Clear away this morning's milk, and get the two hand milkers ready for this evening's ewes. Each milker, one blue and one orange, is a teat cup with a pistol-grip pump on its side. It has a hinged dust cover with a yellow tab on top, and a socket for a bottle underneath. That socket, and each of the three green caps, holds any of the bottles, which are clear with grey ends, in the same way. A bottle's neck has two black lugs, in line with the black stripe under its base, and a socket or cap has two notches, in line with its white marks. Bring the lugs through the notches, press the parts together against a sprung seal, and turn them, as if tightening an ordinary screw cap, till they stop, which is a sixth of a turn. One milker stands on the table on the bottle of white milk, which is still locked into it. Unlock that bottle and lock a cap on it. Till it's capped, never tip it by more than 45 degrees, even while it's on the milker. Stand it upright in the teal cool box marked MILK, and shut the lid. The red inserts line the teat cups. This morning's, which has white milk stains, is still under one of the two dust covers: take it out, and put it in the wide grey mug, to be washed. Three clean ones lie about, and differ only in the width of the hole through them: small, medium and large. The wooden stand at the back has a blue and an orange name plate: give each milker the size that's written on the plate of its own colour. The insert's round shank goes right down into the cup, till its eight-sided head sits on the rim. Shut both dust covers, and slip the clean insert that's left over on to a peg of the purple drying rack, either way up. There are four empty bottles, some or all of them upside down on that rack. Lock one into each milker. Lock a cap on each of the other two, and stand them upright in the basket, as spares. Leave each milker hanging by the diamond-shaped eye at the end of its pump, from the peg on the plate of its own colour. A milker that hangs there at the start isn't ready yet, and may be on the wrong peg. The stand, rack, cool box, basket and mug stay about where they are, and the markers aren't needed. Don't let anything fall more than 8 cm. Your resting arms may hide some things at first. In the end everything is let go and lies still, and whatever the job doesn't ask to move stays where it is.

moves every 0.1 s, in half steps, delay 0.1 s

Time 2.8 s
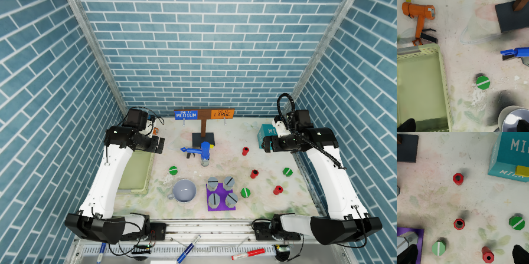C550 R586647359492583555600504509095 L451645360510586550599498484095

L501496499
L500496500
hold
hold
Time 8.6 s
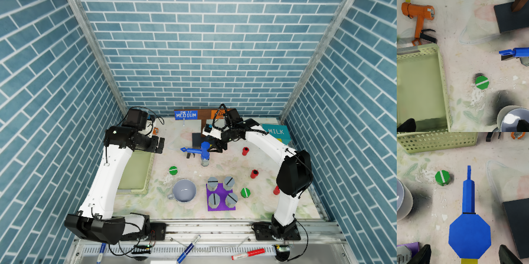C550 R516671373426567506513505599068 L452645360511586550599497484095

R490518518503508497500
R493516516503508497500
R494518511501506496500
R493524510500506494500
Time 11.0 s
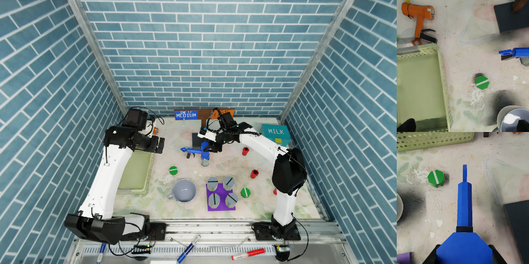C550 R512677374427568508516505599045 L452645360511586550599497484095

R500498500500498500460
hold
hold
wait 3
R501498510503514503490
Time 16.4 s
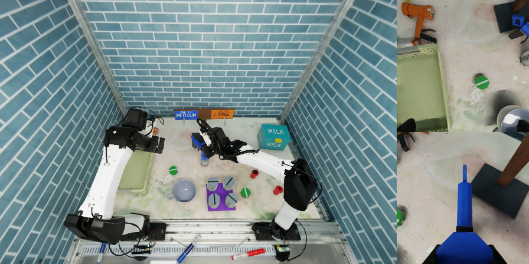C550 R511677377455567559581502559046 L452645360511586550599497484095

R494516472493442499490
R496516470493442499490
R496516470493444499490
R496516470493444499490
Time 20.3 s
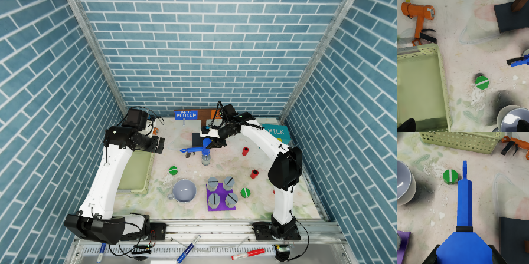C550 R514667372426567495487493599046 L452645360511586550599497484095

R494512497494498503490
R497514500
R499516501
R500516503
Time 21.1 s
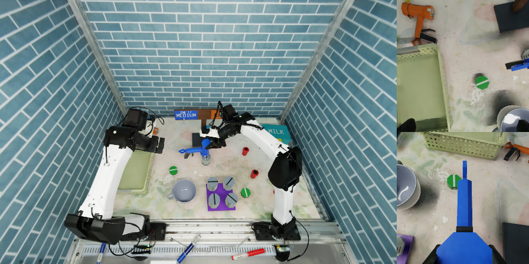C550 R513667371424565492485495599046 L452645360511586550599497484095

R500504503
hold
hold
hold
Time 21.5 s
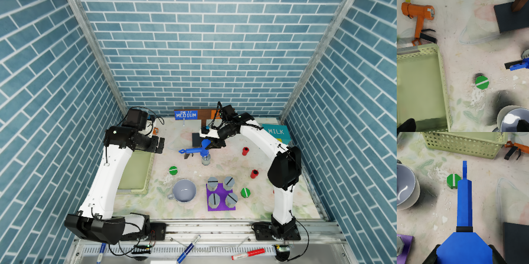C550 R513668371425565492485495599046 L452645360511586550599497484095

hold
R496496504496512501490 L508500503501498490500
R490490510493522504490 L518500507503494480500
R484480504490536507490 L530504507506490466486
R480462500492544511490 L538502507508488458486
R477442489496550513490 L541502504510484450481
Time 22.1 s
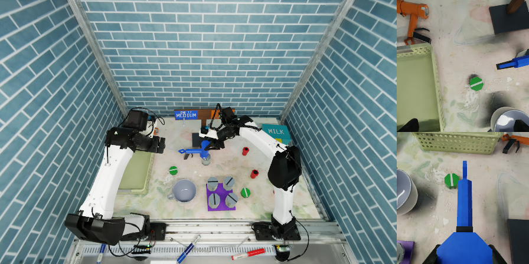C550 R512672372424564495495503600046 L454647360516585550598490486086

R476426484499554516490 L542496508513482448488
R476422487500556517490 L542496508513482445482
R477426494501560518490 L544494510514482443488
R479430499501562518490 L545492511514482443483
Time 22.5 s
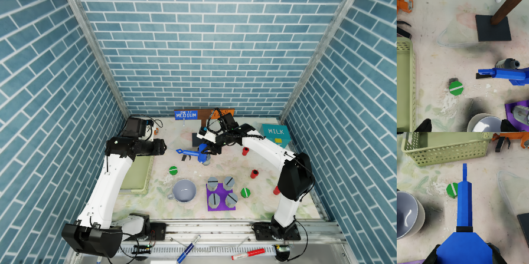C550 R508669365422562506516511598046 L459651359530578555595469494063

R479430501501562518490 L548488511516482445489
R479426504501562521490 L547484513517482443494
R480422506503564523490 L547484513517482443500
R482422501506556523490 L545484514517484443500
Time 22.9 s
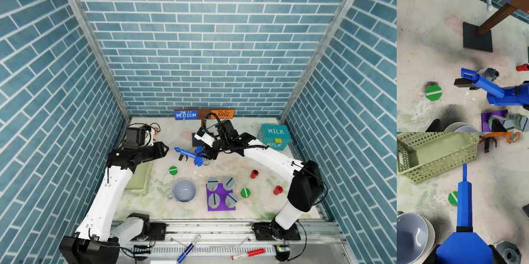C550 R504666360423561520539518590046 L463654358540568562585447502049

R480422497508550523490 L545482514517484443500
R484424501511538520490 L545482517517484443500
R489428506516528518490 L545480517518484442500
R496432516517520517490 L544476516520484443500
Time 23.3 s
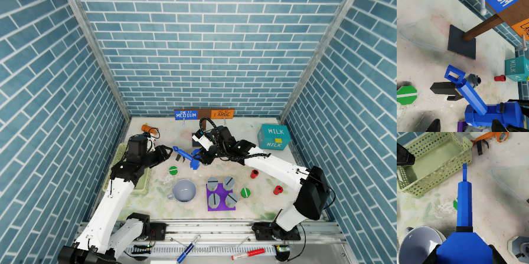C550 R500664356426560530552524582046 L469658357549555568570429507049

R500438520518516516490 L542474517521484442500
R501438521518514513490 L540470517523482443500
R500438520520512514490 L535470518523480443500
R500436520520510514490 L528468514521482450500
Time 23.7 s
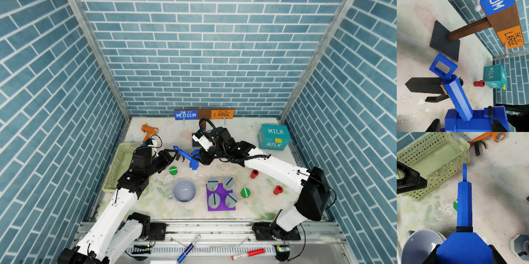C550 R499664356426559532555525580046 L476663357555539574550414509049

R499436518520510514490 L521466513518484459500
R497440517518508513490 L514462511518488467500
R497456514514506508490 L513464510517490475500
R496476510508504506490 L508472506514494480500
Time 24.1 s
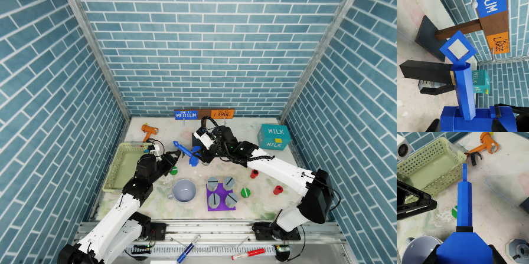C550 R500658357425554538557522579046 L480665357556528578535407508049

R496490507 L508478503511496486500
R497496503 L507482501510498487500
L510484499510500490500
L507484501508500492500
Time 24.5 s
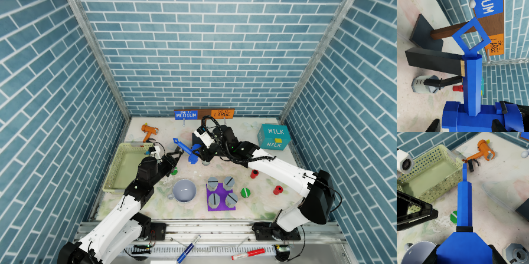C550 R499656358425552541558521579046 L481665356557524579530405507049

L504480501508500494500
L501476504508498494500
L501478504508498494500
L501478504508498494500
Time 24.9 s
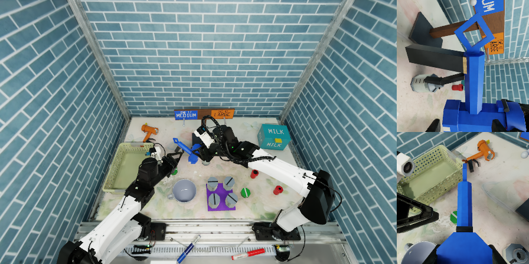C550 R499656358425552541558521579046 L482666356557523579529404507049

L503478503507500496500
L503482503506500497500
L501488501
L501490501
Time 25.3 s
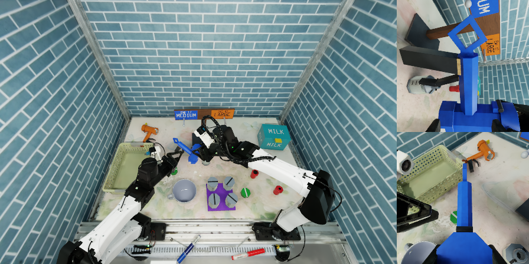C550 R499656358425552541558521579046 L482664356557520580527404505049

L501492501
L500494500
L500496500
L500496500
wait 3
L501492507504498496500
L503486511507496493500
L511490517510496490500
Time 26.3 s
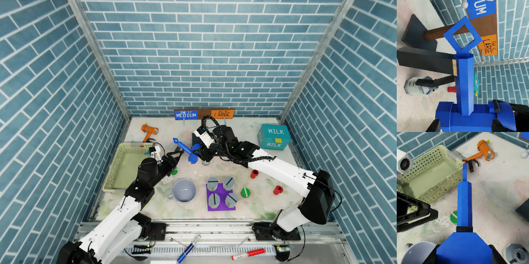C550 R499656358425552541558521579046 L482663357557518580526404503049

L518500521507496490500
L524512524506498492500
L523524525501498493500
L520522525
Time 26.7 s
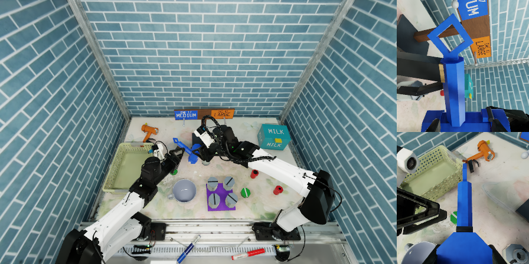C550 R499655358425552541558521579046 L486662360557514581523403500049

L516516524
L511510520
L508506517501498499500
L508504514
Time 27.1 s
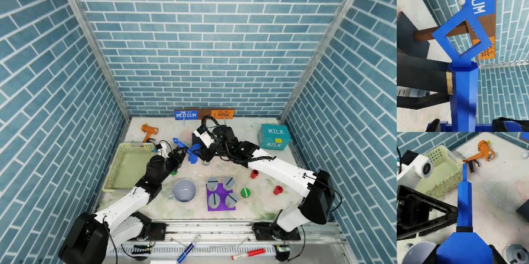C550 R499655358425552541558521579046 L489665364557514581522402501049

L510504516
L508500514
L508498514500500500500
L508494511
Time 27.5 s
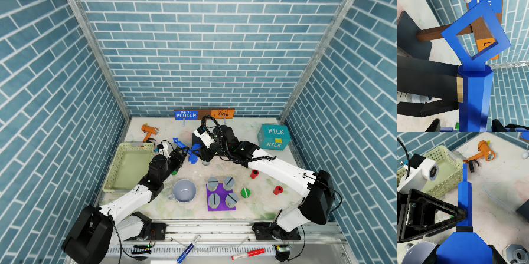C550 R499655358425552541558521579046 L490668365557515581522403502049

L507492510
L506498506
L503498506
L503498506
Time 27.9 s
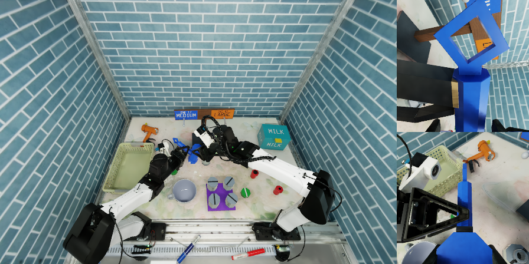C550 R499655358425552541558521579046 L490667366557515581522403502049

L501498504
L501496504
L501496504
L501496501
hold
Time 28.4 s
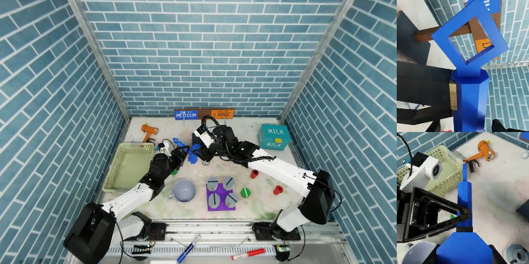C550 R499655358425552541558521579046 L491667367557515581522403502049

hold
L500500500500500500460
L500500500500500500460
L500500500500500500470
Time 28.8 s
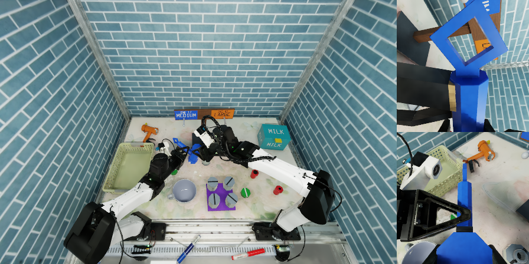C550 R499655358425552541558521579046 L491667367557514581522402502027

L500502500500500500478
L500502500500500500478
L500502500500500500478
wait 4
R500500500499500499523
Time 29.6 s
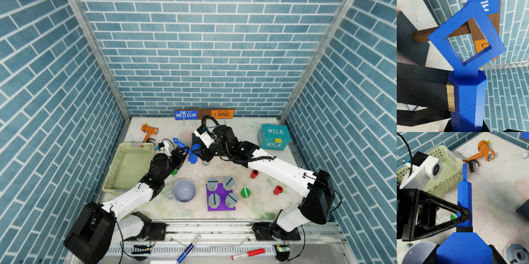C550 R499656358425552541558521579046 L491667367557514581522402502023

R500502500499500499523
R500502500499500499521
R503516497
R511524494493500493500 L500494497
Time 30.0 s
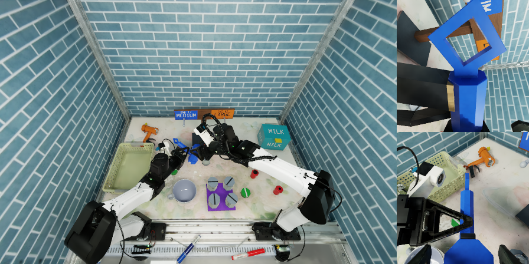C550 R498652359424549542557521580067 L491667367557515581522403503023

R517524494493500493500 L500494497
R531516486493500490500 L500494497
R544508479496498487500 L499496499
R571500477506498483495 L499496499
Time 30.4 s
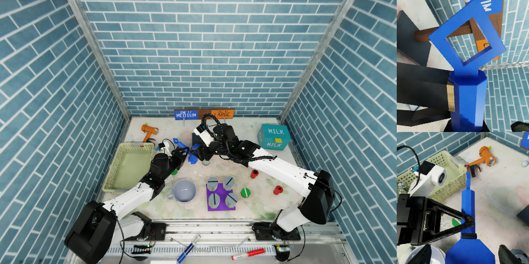C550 R499653358423550541556521580067 L491667367557515581522403503023

R595488482514498480495 L499496499
R612498490521500476480 L499496499
R615518499524500470483
R602540500521500467491
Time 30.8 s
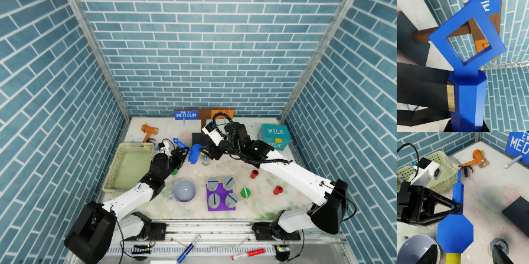C550 R510647357425548546557511581051 L491667367557514581522402502023

R599552506520500463483
R602552508520502463483
R602548508521504465491
R605548508521504465484
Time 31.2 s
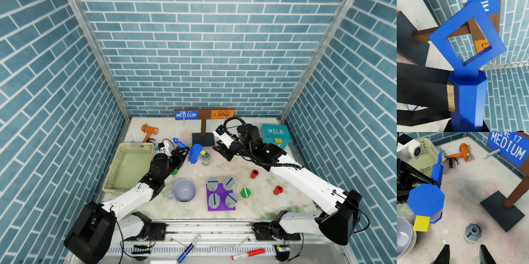C550 R523650360431551552558495582030 L491667367557514581522402502023

R603548510524504465484
R598550513523504466491
R596550517524504465485
R593546520524504465486
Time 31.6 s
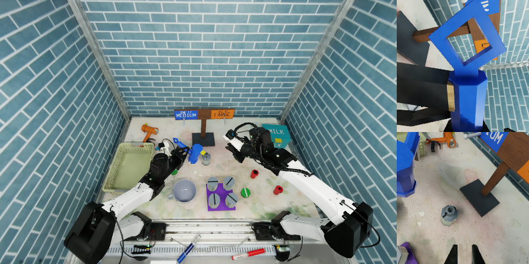C550 R538655362439553559558478579009 L491667367557514581522402502023

R589542521524504467500
R589542521525504466500
R589542524525504466500
R586540524523504466500
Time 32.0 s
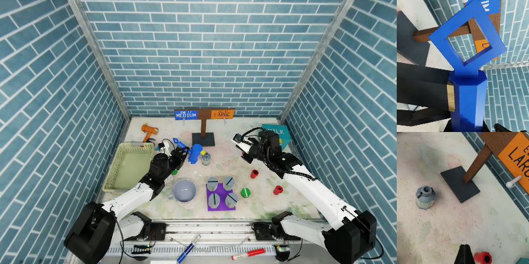C550 R551661366448553567555461574000 L491667367557514581522402502023

R588540525523504466500
R586540524521504465500
R583540524521504465500
R582540523520504466500
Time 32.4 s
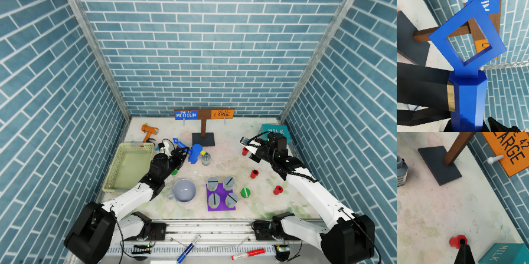C550 R565666371458552574551445567000 L491667367557514581522402502023

R585540525520504466500
R585540525518504465500
R582542525516502465500
R579546525511502463500
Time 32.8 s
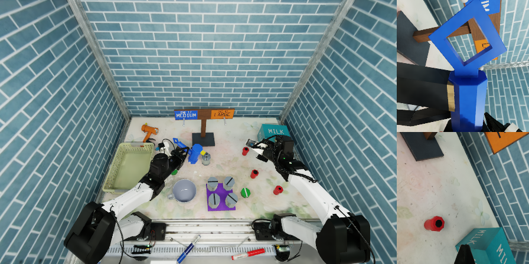C550 R578669377469549582544431558000 L491667367557514581522402502023

R581550524511502463500
R582550523508502463500
R583550521508502463500
R581546521507502465500
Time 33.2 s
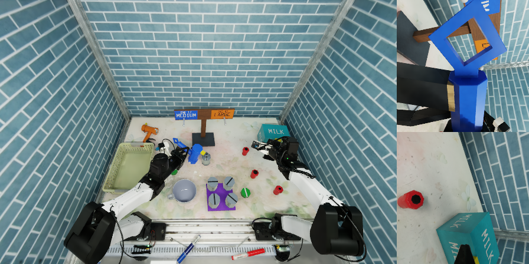C550 R592675382480548586533421552000 L491667367557514581522402502023

R581548518506502463500
R581550516503502463500
R579552514503502463500
R554542506499500473500
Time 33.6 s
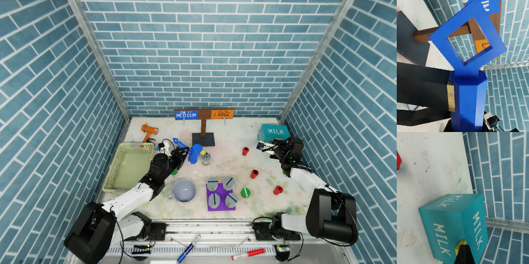C550 R606679387490547588521415548000 L491667367557514581522402502023

R547542501497500477500
R542540497496502482500
R547544499494504483500
R542546494493504487500
